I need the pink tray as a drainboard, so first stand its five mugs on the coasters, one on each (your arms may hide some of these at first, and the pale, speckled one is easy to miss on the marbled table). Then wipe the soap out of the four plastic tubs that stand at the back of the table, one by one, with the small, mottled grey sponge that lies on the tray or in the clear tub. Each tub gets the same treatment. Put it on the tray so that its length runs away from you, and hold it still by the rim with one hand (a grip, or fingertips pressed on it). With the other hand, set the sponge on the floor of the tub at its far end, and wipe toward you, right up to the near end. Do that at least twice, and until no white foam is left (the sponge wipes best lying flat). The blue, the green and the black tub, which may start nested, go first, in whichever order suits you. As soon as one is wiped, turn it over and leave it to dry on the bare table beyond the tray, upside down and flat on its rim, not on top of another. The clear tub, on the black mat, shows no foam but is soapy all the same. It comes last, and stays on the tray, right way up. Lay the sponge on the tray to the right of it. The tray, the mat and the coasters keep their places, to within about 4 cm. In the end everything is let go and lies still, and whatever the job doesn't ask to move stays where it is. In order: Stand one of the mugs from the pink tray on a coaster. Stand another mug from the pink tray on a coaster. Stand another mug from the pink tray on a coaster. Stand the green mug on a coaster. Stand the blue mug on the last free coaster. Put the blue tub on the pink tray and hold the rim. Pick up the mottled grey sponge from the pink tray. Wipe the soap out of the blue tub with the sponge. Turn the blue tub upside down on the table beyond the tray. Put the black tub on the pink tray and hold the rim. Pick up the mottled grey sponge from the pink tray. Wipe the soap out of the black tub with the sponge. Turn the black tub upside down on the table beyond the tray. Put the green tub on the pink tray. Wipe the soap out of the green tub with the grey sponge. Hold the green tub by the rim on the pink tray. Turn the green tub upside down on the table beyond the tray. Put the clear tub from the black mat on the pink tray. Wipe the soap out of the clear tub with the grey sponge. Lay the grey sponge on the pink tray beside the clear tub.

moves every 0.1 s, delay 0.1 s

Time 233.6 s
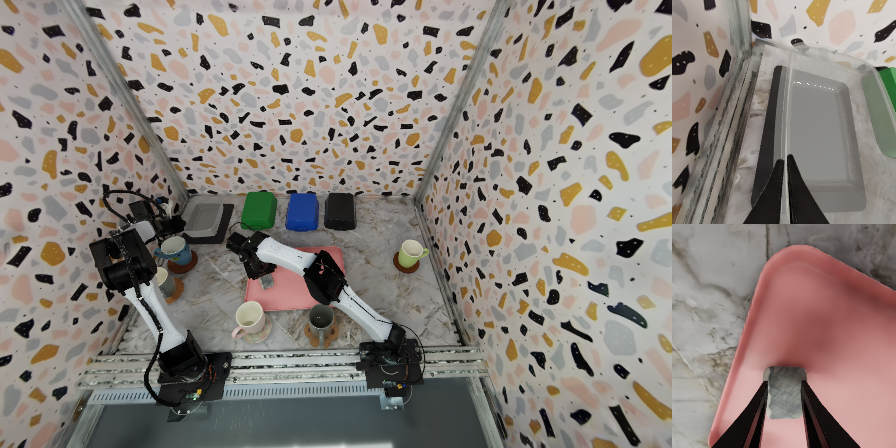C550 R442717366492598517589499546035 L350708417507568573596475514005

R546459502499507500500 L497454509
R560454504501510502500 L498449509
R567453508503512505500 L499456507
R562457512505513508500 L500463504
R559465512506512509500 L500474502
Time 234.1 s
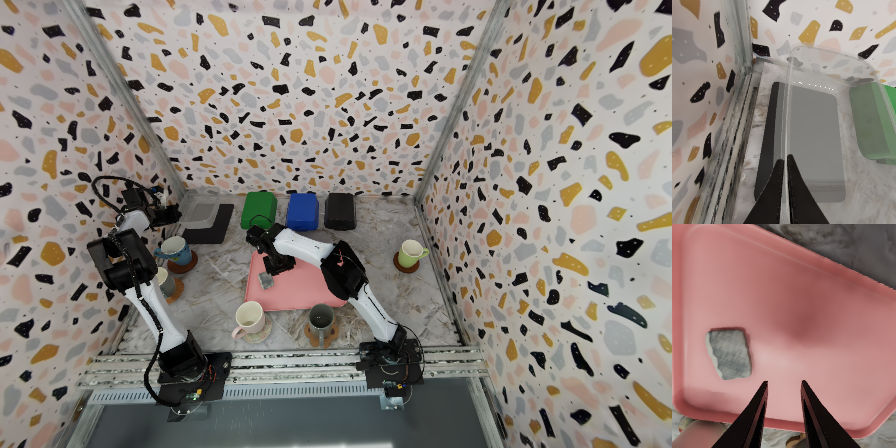C550 R465709366500599513593495537035 L349696420507569572596475514005

R560472511505512507500 L500481501
R562475510505512506500 L499483501
R562474510505512506500 L499483503503499502496
R564475509505511505500 L498481504504499502496
R564475508505510505500 L498481504504499502496
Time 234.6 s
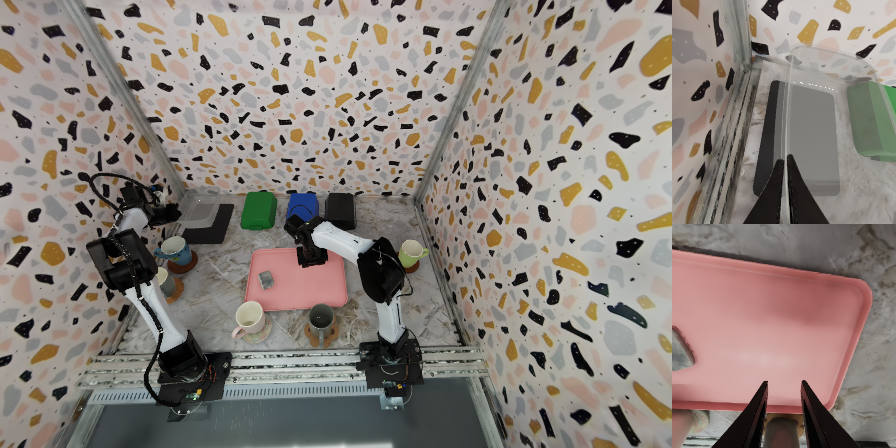C550 R494702369501599515598497518035 L349695420508570571596474515005

R552479505505507504500 L498481504504499502496
R539483503504504503500 L498484503504499502496
R518489500503500503500 L498490502
R506493498502497502500 L499497502
R501495497502497502500 L499502502
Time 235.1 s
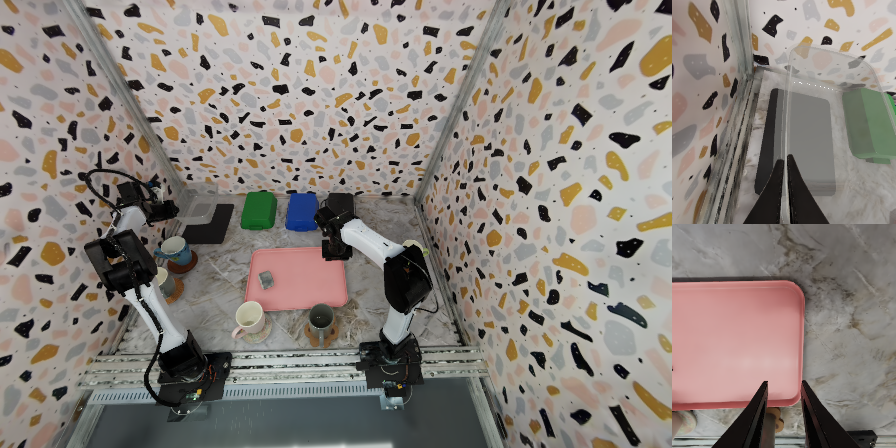C550 R512696372501598518600498506035 L349690420506568573596476514005

R500494497502497502500 L499503502
R500494497502498502500 L499503502
R500494498502498502500 L499503502
R499494498502498502500 L499504501
R498495500502499502500 L500504501
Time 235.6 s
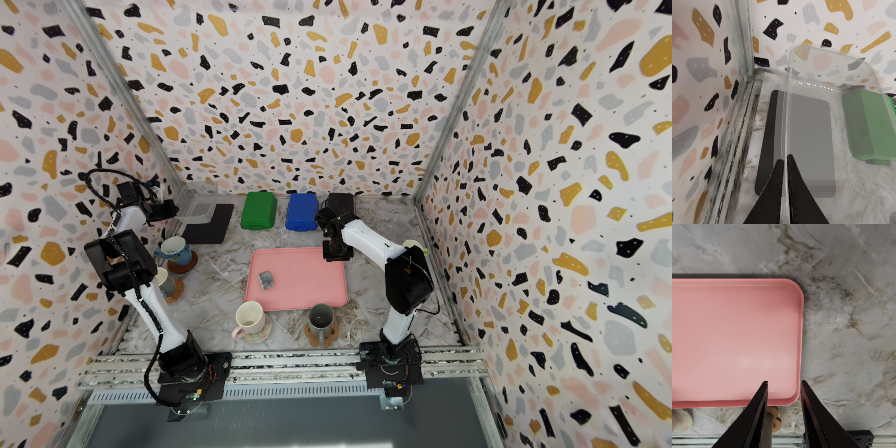C550 R513696371500598518600498508035 L349689421506567574596476515005

R498498500 L500505500
L500505500
L500505499
L500505499
L500505499
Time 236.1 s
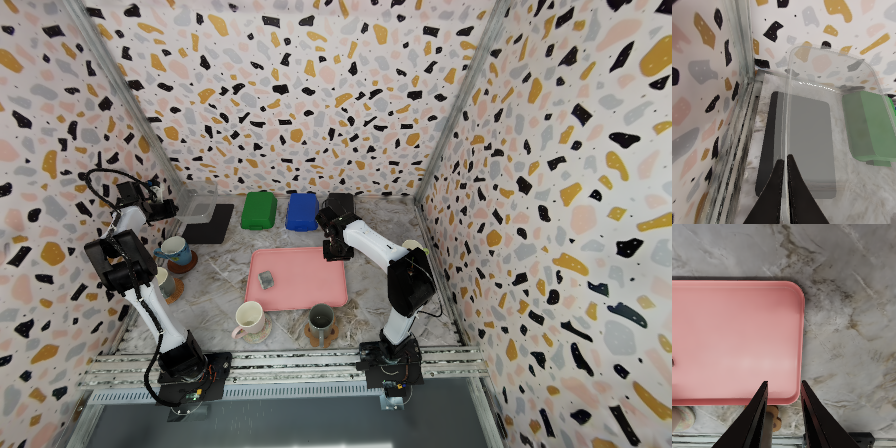C550 R512695371499598519600500508035 L349689421505567574596476514005

L500505499
L500505499
L500505499
L500505499
L501505500
L500505500
L500505499
L500504499
L501504500
L501504500
L501504500
L500504499
L501502500
L500501499
hold
R490502499500498500534
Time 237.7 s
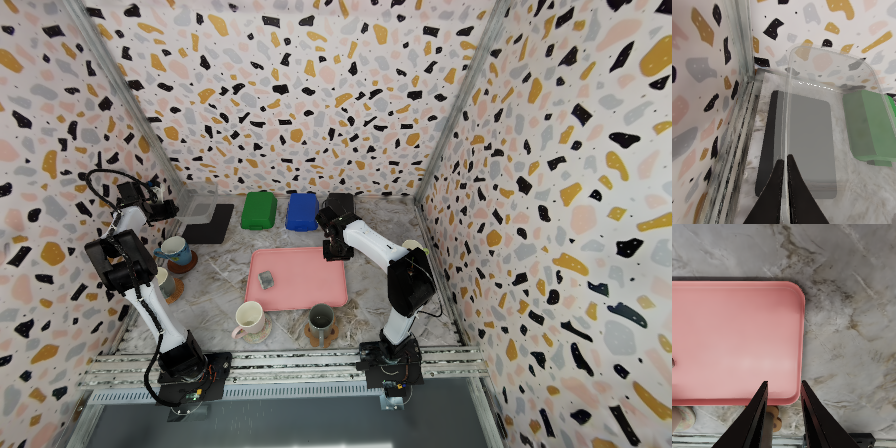C550 R512695371499598519600500508035 L349690421506567574596476515005

R479504497500496500534
R458508495500493500518
R440512495500491500500
R430514497500490500500
R428514497501491501500
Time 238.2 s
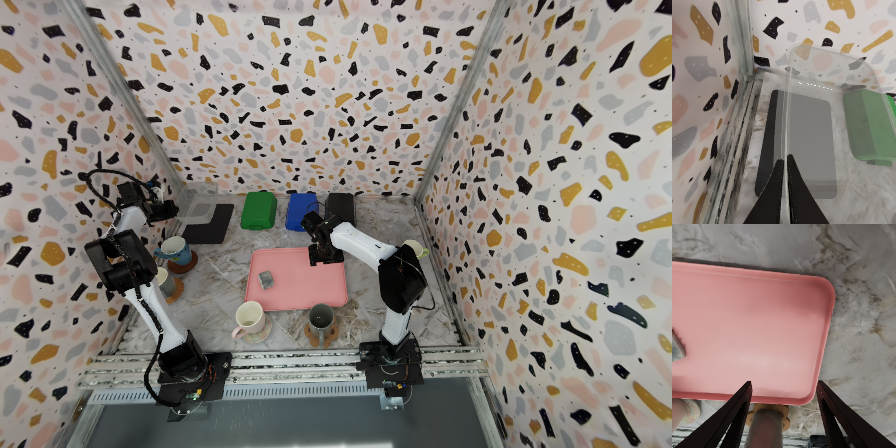C550 R499697368497598518598499519068 L349690421506568573596476515005

R430513497501492501500
R430513497501492501500
R430514496501491500500
R433515494500491499500
R436517492499491497500
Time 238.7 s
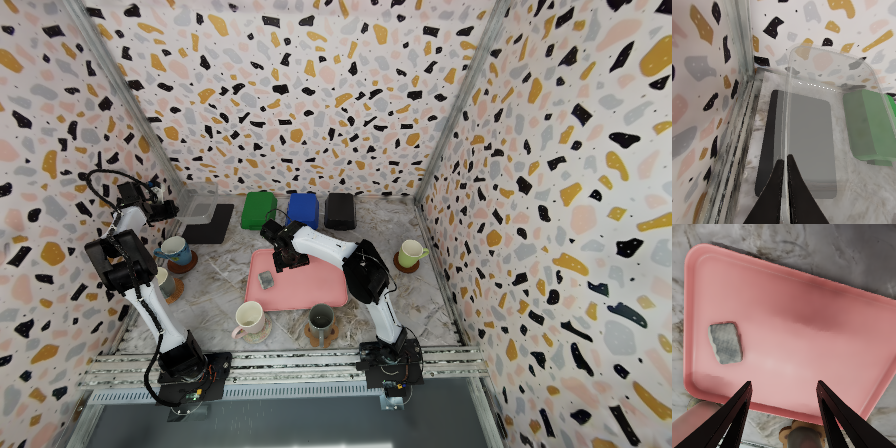C550 R468702365491598519594502535068 L349690421506568573596476515005

R438517491499490497500
R452516492498492496500
R467515492498494495500
R489512493497497494500
R502509496497499494500
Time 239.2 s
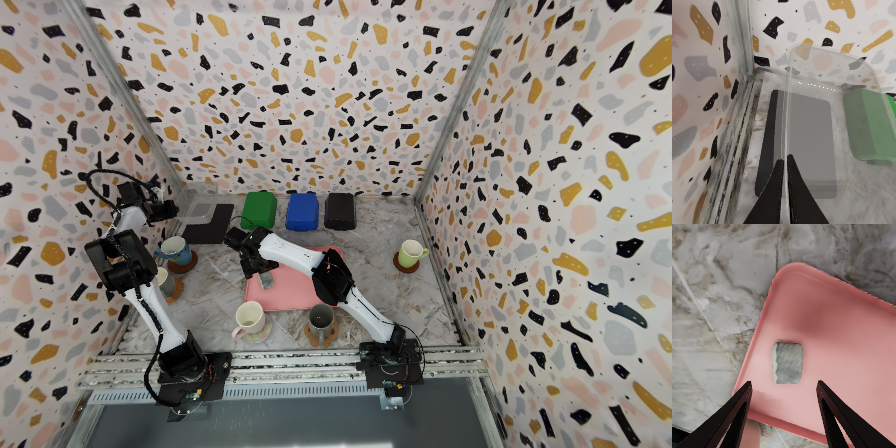C550 R443706362487597519588503547068 L349690421506568573596476515005

R509508498498499494500
R506507500498500496500
R504507501499500497500
R503507501
R503507501
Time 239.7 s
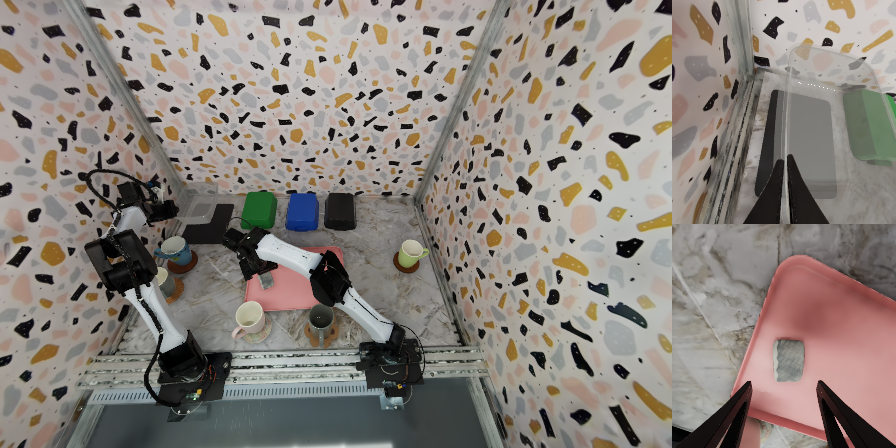C550 R443707361490598517588501547068 L349690421506568573596476515005

R502506501
R502503501
R501501502
R500499502
R500499502
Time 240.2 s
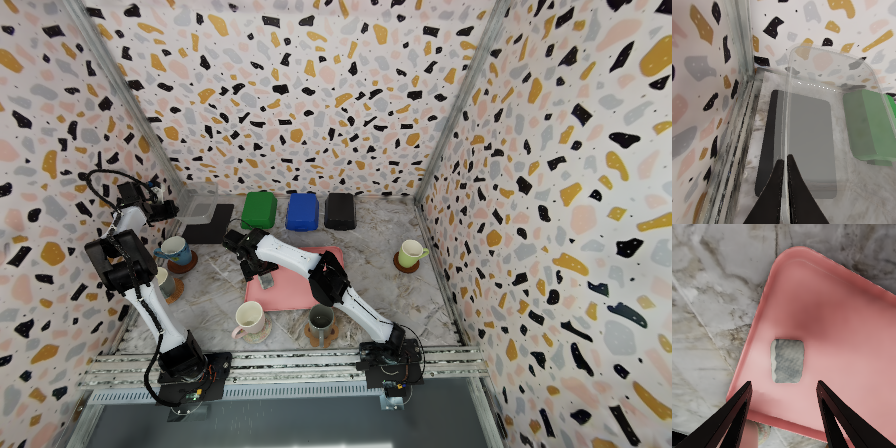C550 R444708361491598517588500547068 L349690421506568573596476515005

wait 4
R500506503
R499511506
R497522510
R496533513
R496534511
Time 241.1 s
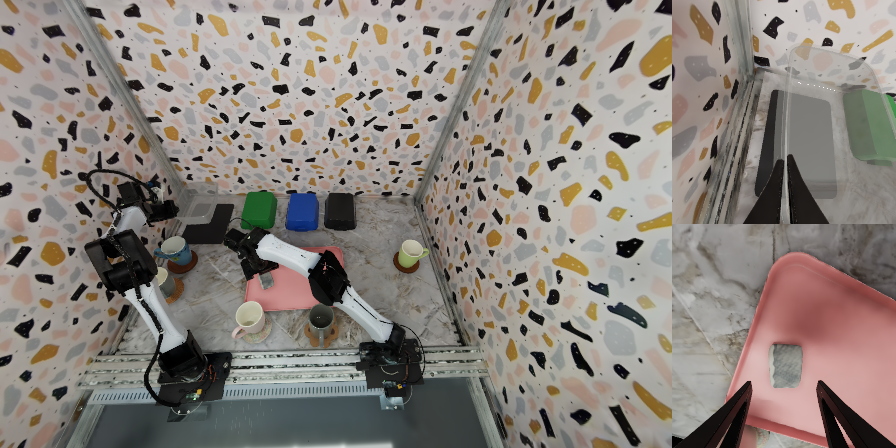C550 R444711363491598517588500547068 L349690421506568573596476515005

R497530507
R495521504
R494516502
R494513501
R496513500
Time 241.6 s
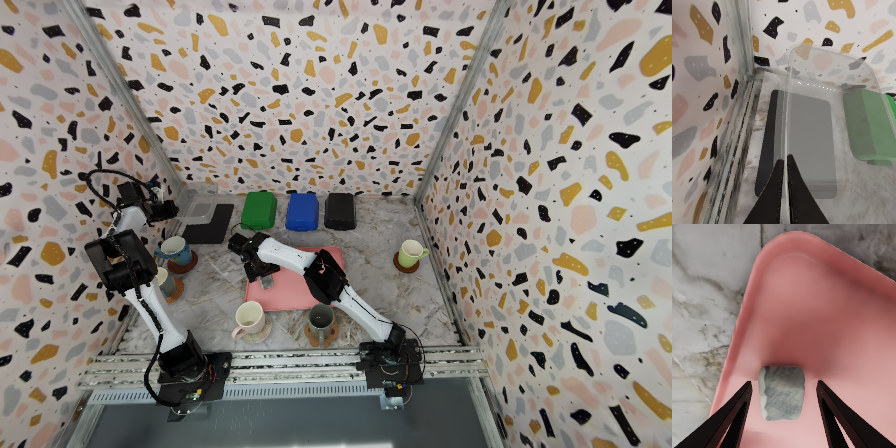C550 R444720366493598516588499547068 L349690421506568573596476515005

R497509500
R497506500
R498504500
R498504499
R499504499
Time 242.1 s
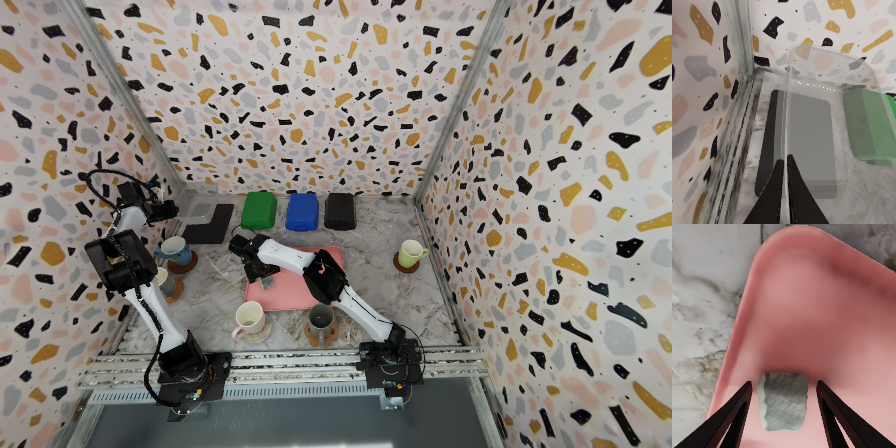C550 R443722366492598517588499547068 L349690421506568573596476515005

R499503499
R499503499
R499503499
R499501499500500500495
R499500499500500500495
R499498499
R500497499
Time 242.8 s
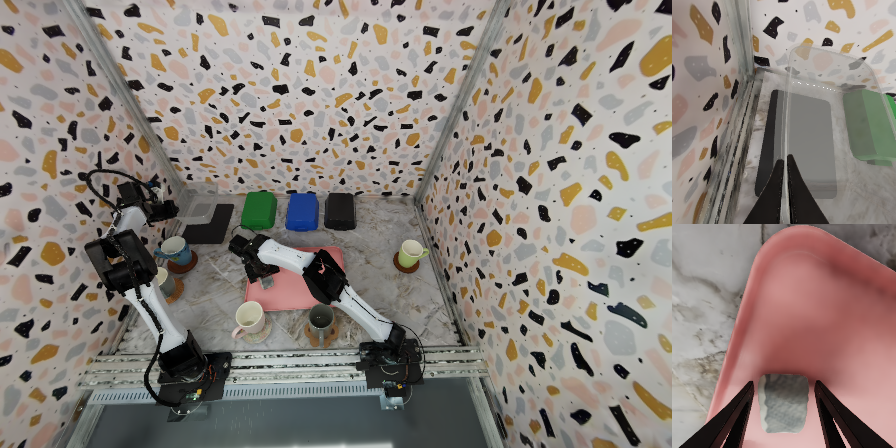C550 R443722366491598517588500547064 L349690421506568573596476515005

R499497499
R500497499
R500497499
R500497499
R499497499
R499497499
R499497499
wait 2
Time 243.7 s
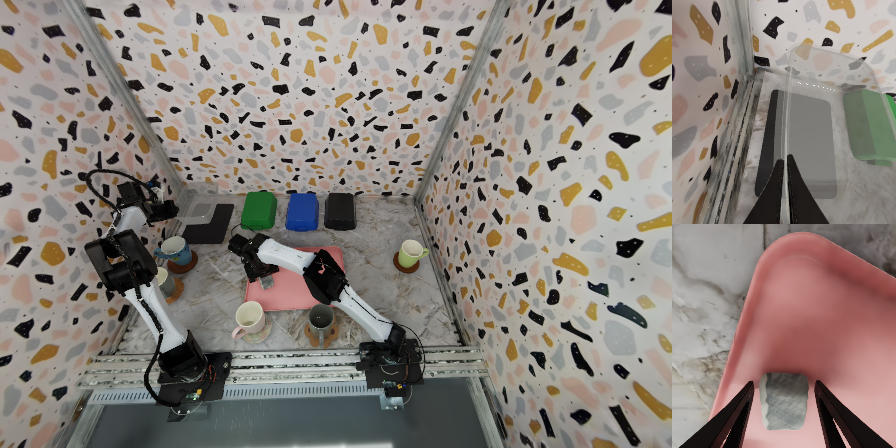C550 R443721366491598517588500547064 L349690421506568573596476515005

hold
hold
hold
R499500499500500500470
R500500499500500500470
